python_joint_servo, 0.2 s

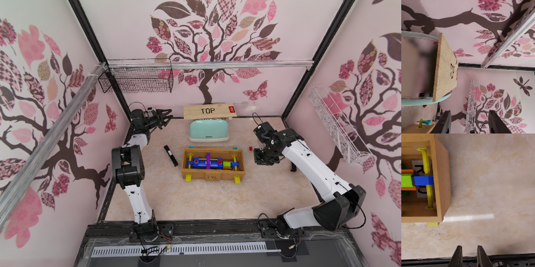R joints 23 81 82 -82 5 26, 249 -217 204, 17 -1 -98, -7 -100 0, 16. L joints 9 117 82 31 61 -90, 545 235 253, 60 -80 -4, 7 1 100, 38. Camera -128 71 888, 64 -1 -77, -2 -100 -1
right.servo_j([0.398, 1.422, 1.432, -1.426, 0.083, 0.455])
right.gripper.move(0.016)
left.servo_j([0.150, 2.046, 1.435, 0.537, 1.066, -1.572])
left.gripper.move(0.038)

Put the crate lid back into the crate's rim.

left.servo_j([0.124, 2.143, 1.458, 0.690, 1.137, -1.579])
left.gripper.move(0.039)
